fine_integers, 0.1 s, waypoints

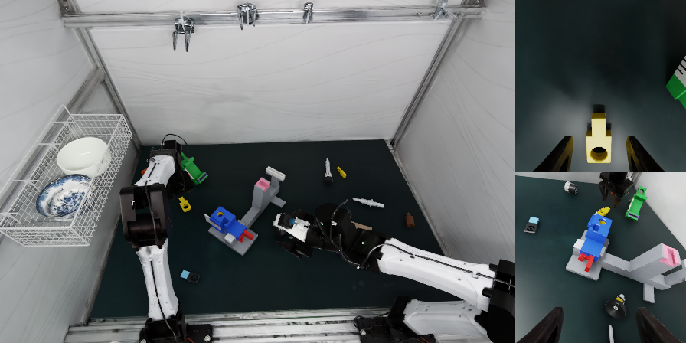R 233 -5 172, 46 71 -53, 89 -36 27, 69. L 467 354 48, 17 9 -98, 50 -86 0, 53. Camera -129 82 875, 64 -2 -77, -4 -100 -1
23328,-501,17233,-19650,-15428,-13059,6868,46732,35433,4794,-29749,-8025,-2871,5345

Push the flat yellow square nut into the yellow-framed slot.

23313,-488,17180,-19570,-15553,-13092,6940,47156,35746,2951,-29791,-8027,-2785,5378
